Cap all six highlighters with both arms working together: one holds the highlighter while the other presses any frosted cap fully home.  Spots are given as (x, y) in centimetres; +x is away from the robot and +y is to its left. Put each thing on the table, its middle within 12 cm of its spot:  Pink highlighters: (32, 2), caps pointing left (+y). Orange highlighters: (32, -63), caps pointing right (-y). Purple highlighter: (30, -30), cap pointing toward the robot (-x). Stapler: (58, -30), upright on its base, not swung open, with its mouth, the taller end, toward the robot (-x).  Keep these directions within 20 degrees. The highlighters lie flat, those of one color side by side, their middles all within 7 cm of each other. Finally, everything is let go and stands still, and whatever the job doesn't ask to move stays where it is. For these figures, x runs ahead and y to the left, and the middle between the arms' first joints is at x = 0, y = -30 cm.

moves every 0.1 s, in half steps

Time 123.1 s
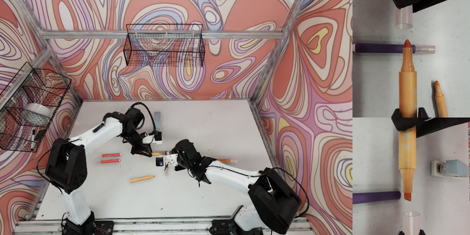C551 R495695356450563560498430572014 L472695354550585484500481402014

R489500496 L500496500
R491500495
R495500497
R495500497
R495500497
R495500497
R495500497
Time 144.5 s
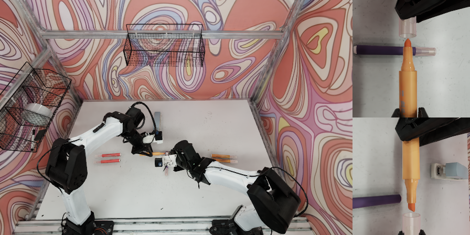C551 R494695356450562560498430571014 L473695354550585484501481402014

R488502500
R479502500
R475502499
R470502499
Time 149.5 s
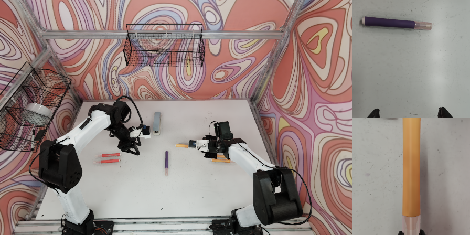C551 R533699367452578540509459591014 L460687356548586483501480402049

R633532482445486503490 L511476502504500493500
R632534475442486504490 L509482501503500495500
R628528470441486505490 L506490501
R623522467440486507490
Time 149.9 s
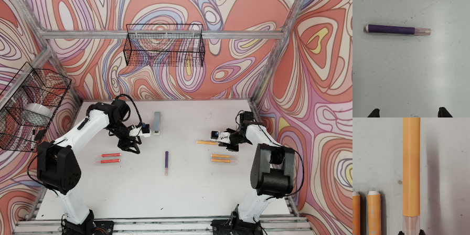C551 R560704374455586524511478597014 L461684356550585485501482402049

R608528477451488509490
R596538486461488507490
R558554469467490509490
R528566456470490508490
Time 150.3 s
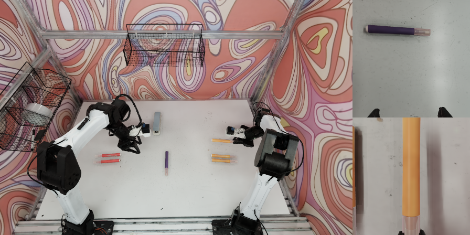C551 R579710379455588516510487599014 L461684356550585485501482402049

R498562439472490509490
R484556435473492510490
R481546438476494509490
R481536445476496509490
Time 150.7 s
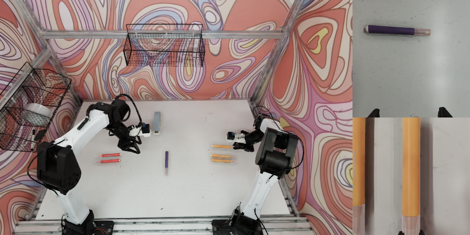C551 R579716375453588511508492599014 L461684356550585485501482402049

R484524456480496507490
R485520459480496507490
R485518459479496509490
R484518456479498509490
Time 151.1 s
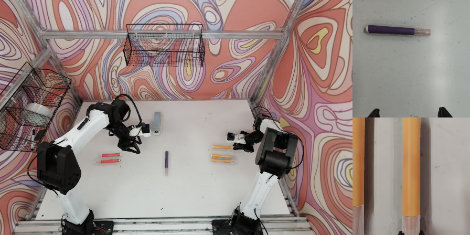C551 R579717375454588511508491599014 L461684356550585485501482402049

R484518456479498509490
R483516458479498509490
R485512461480498507490
R487508467483498506490
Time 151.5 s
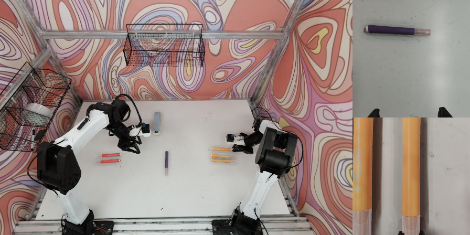C551 R578719372452588507507496600014 L461684356550585485501482402049

R490502473488498505490
R492498482491500504490
R495498488
R499498495
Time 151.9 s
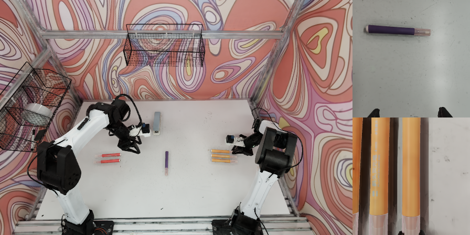C551 R577719369451587503507501600014 L461684356550585485501482402049

hold
hold
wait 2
R501500503502500501514
R501500503502500501510
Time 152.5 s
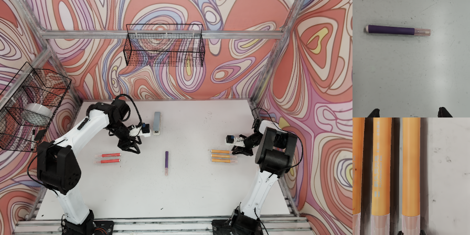C551 R577719369450587502507501600020 L461684356550585485501482402049

R501500503503500499507
hold
hold
R501498505
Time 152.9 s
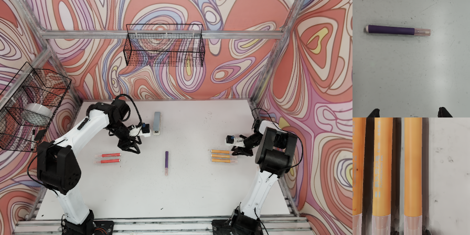C551 R577719369450587502507502600023 L461684356550585485501482402049

R501498505
R501486505
R500474507
R505438507500500500504
R508404509
R518374506503500499518
R523362492503500499516
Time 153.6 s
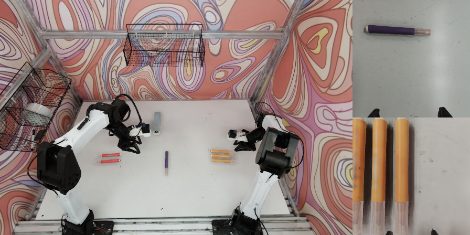C551 R579709372451587503507500600038 L461684356550585485501482402049

R521380480500500500516
R516402477497498501508
R504438477495496501500
R498460480495496501500
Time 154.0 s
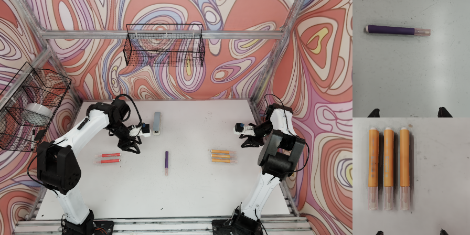C551 R582697371450587504508500600050 L461684356550585485501482402049

R496474486
R499480490
R500480496
R502482497
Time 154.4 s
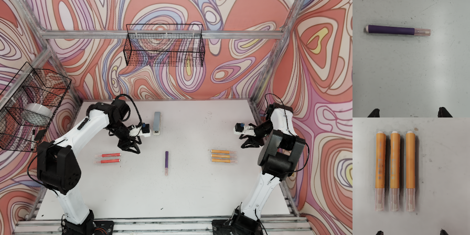C551 R582696369449586502507502600050 L461684356550585485501482402049

R501484498
R501488498
R501490498
R500492500
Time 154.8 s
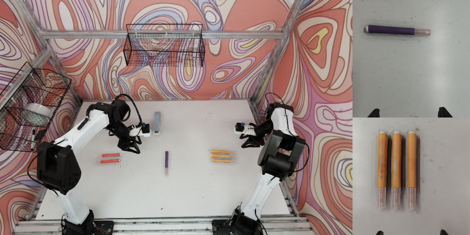C551 R582695369450586501507502600050 L461684356550585485501482402049

R500492500
R502496501
hold
hold
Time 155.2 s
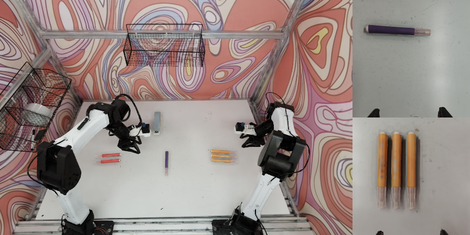C551 R582694369450587502507501600050 L461684356550585485501482402049

hold
hold
hold
hold
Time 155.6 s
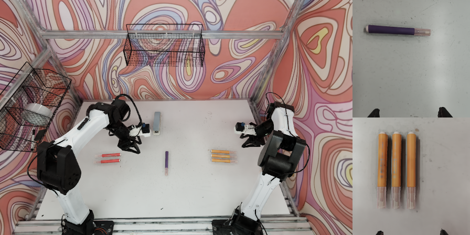C551 R582694369450587502507501600050 L461684356550585485501482402049

hold
hold
hold
hold
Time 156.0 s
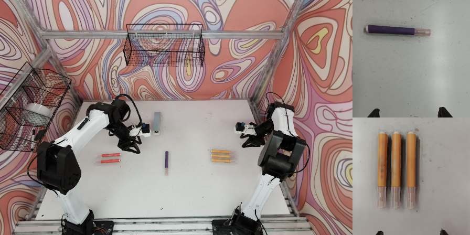C551 R582694369450587502507501600050 L461684356550585485501482402049

hold
hold
hold
